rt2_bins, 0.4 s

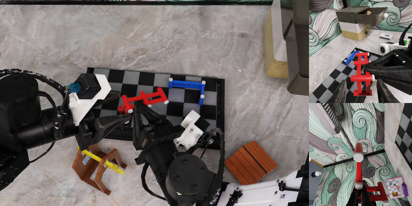R 273 25 194, 90 44 5, -9 29 -95, 5. L 273 63 199, 44 -85 -28, -89 -44 -9, 45. Camera -24 -11 731, 50 1 -87, 1 -100 -1

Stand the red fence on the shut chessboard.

0 128 127 128 129 128 128 255 117 150 136 126 131 127 129
